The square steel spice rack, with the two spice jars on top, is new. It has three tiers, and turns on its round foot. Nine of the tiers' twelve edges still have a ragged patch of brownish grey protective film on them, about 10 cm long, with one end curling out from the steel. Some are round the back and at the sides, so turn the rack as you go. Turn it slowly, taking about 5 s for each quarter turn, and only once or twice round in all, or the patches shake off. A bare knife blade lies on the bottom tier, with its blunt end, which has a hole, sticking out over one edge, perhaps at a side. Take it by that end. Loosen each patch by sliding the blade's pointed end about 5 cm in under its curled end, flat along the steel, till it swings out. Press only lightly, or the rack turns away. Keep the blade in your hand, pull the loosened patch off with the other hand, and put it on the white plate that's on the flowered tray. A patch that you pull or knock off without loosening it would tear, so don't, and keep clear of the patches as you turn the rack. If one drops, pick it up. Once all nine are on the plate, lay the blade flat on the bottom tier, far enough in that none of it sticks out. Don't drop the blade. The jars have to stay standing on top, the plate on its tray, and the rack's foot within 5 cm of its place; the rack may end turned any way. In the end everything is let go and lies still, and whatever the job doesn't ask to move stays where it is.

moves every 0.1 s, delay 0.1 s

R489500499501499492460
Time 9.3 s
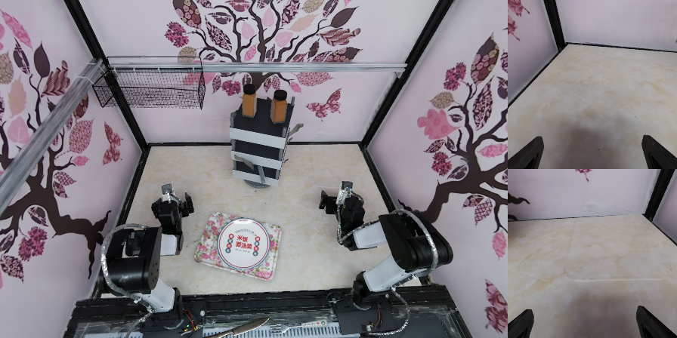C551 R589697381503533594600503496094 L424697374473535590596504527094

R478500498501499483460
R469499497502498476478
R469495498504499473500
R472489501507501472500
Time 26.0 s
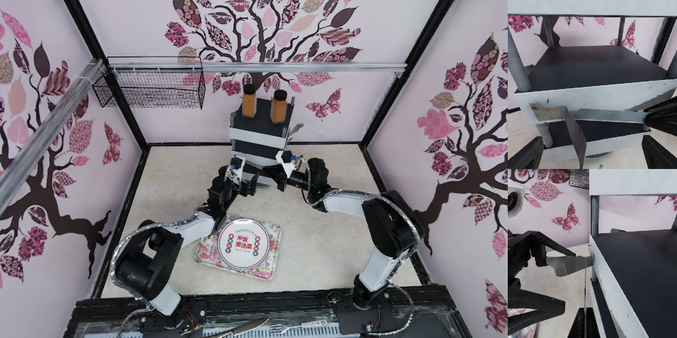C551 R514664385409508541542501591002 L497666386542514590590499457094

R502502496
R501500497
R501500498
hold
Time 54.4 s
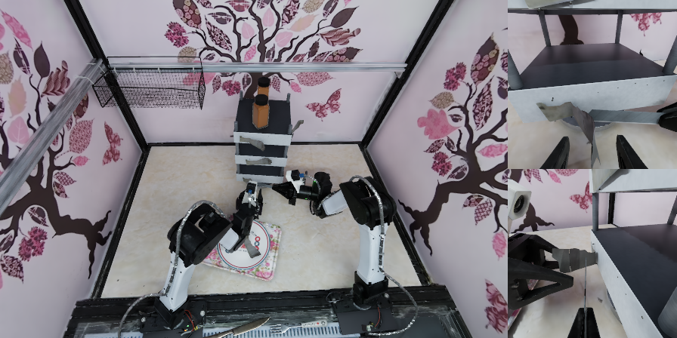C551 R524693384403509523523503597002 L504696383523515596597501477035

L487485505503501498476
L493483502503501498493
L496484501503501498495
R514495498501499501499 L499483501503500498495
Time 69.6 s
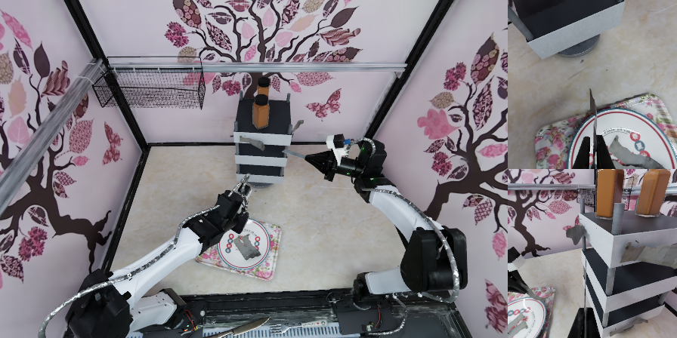C551 R548640379407508535535501594002 L492681348531573561585508448006

R492494511498503501499 L481522458476512511495
R490495510498502501499 L481521459476511511495
R489495510 L486525460476511511495
R490493511 L490529462478510510495
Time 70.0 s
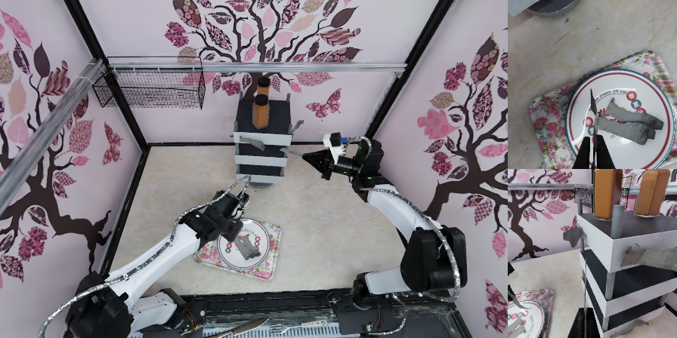C551 R545640380407509536537502593002 L487686339526587541579505439006

R493492510 L493526469482508507495
R495492509 L499522477489506504495
R497493508 L504520484493504502495
R497493508 L507521487495503501495
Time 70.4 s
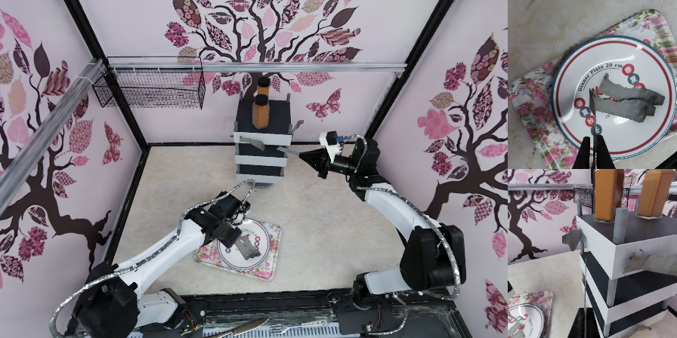C551 R543639380407509537537502593002 L485693333521594527575502434006

R497493508 L507521488496502500495
R497494508 L506518491
R497495507 L505515493
R498495507 L505514494
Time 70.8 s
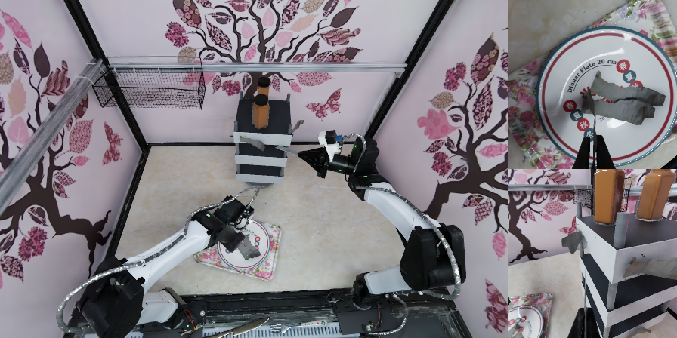C551 R542638381408508537537502593002 L488697331521595525573502431006

R498495507 L504514493
R498495507 L503514492
R498495507 L502513492
R499496507 L500510493
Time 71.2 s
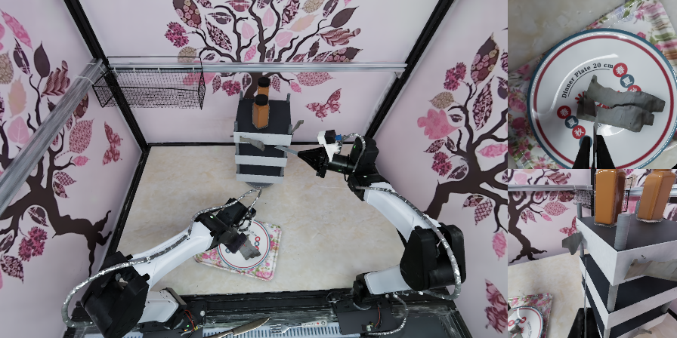C551 R541638381408508537537502593002 L490700331522594525572501431006

R499496507 L499508493
R499496507 L498507493
R499496507 L497507493
R500497505 L497507492
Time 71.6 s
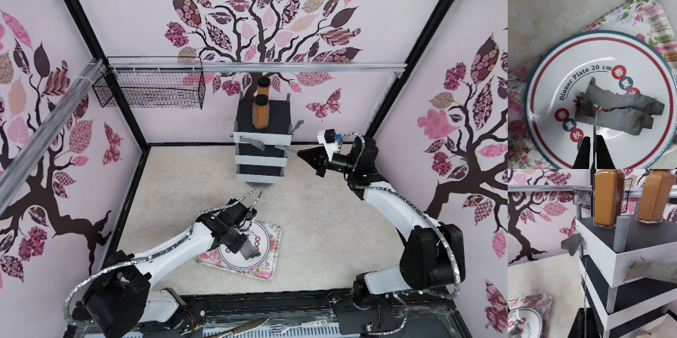C551 R541637381408508537538502593002 L490700331522594525573501431006

R500499503 L497507492497499501495
L497506493
L498503496
L498502497
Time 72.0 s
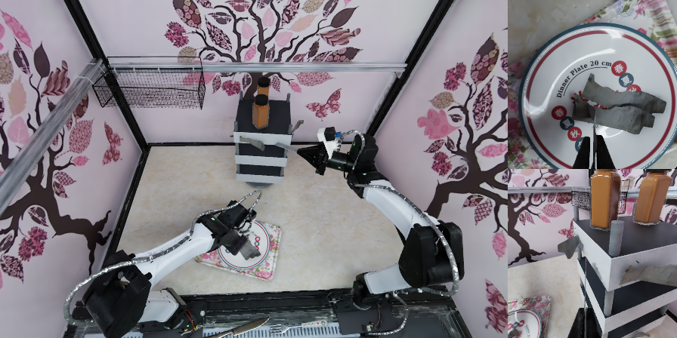C551 R541637382408508538538502592002 L490702330522595524573500432006

L499501498
L499500498
hold
hold
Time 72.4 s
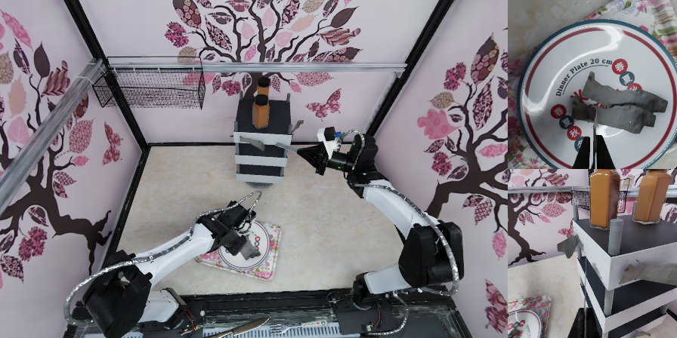C551 R541637382408508538538503592002 L489702330521595523573500432006

hold
hold
hold
hold
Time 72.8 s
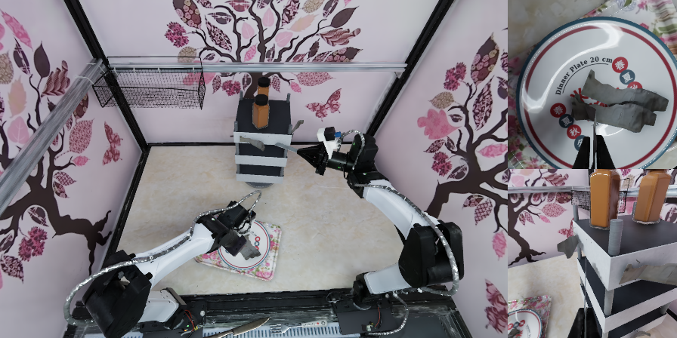C551 R541637382408508538538503592002 L489702330521595523573500432006

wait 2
L501499500501500499540
L501499501501500499540
L501499501501500499540
L501499501501500499540
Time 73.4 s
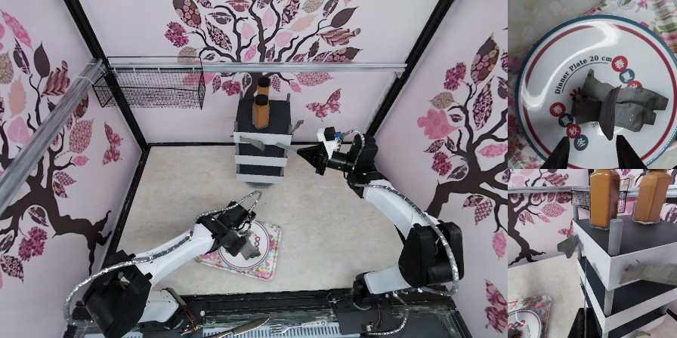C551 R541637382408508538538503592002 L489702329521595523573500432048

L501499501501500499540
L501499501501500499523
L501499501500500500507
hold
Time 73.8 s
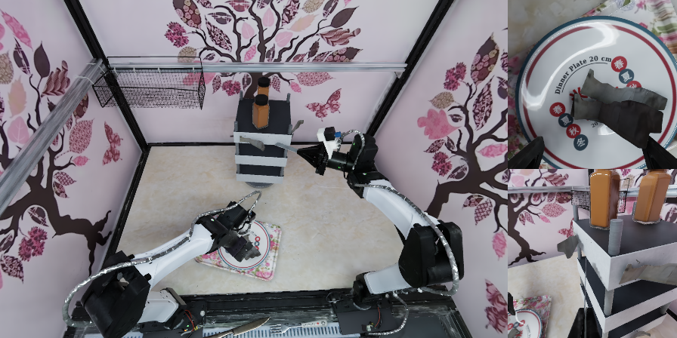C551 R541637382408508538538503592002 L489702329521595523573500432093

hold
hold
hold
hold
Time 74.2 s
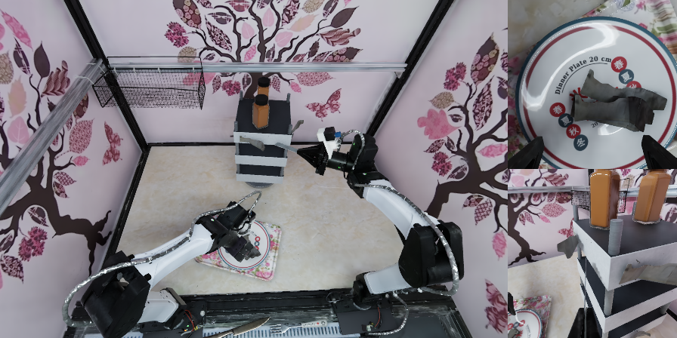C551 R541637382408508538538503592002 L489702329521595523573500432093

hold
L500485501501500500500
L499470501
L498457501502499499500
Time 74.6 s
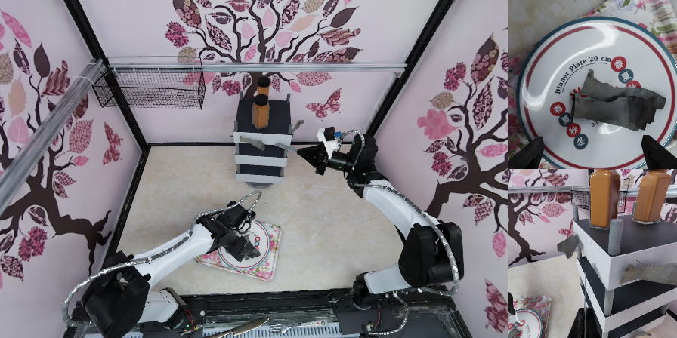C551 R541637382408508538538503592002 L489701329521595523573500432093

L499453507506497497500
L499457512509495495500
L500462517511493495500
L501464523514492494500
